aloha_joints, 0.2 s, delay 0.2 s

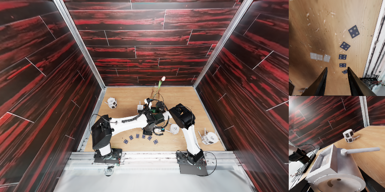R joints 33 132 61 71 -56 28, 337 91 107, 0 100 -1, 89 -1 -46, 72. L joints -63 103 78 -65 -2 31, 158 15 95, 4 1 -100, -100 7 -4, 48. Camera -58 26 795, 63 4 -78, 5 -100 -1
[-1.098, 1.792, 1.369, -1.130, -0.039, 0.538, 0.51, 0.584, 2.297, 1.061, 1.242, -0.978, 0.492, 0.76]

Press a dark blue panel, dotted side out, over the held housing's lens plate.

[-1.189, 1.845, 1.291, -1.000, -0.008, 0.838, 0.52, 0.584, 2.297, 1.061, 1.242, -0.978, 0.492, 0.33]
